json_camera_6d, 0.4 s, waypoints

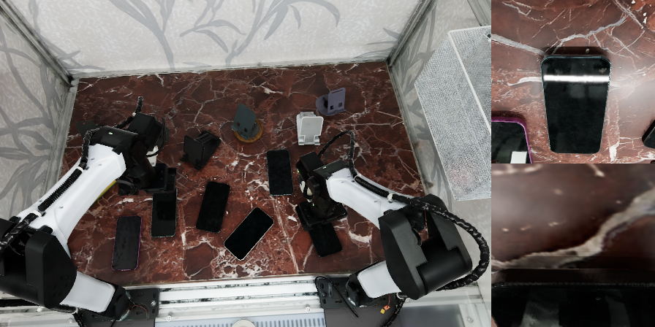R 204 163 850, 8 55 83, 95 -29 10, 71. L -241 69 796, 1 44 90, 100 -6 2, 90. Camera 864, -2 -39 -92
{"right": {"position": [0.204, 0.163, 0.850], "rotation": [-0.296, -0.780, 0.551, 0.952, -0.289, 0.102], "gripper": 0.071}, "left": {"position": [-0.241, 0.069, 0.796], "rotation": [-0.061, -0.897, 0.437, 0.998, -0.058, 0.021], "gripper": 0.090}}

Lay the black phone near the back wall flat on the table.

{"right": {"position": [0.205, 0.164, 0.849], "rotation": [-0.294, -0.779, 0.554, 0.952, -0.287, 0.102], "gripper": 0.030}, "left": {"position": [-0.241, 0.069, 0.796], "rotation": [-0.061, -0.897, 0.438, 0.998, -0.057, 0.022], "gripper": 0.091}}
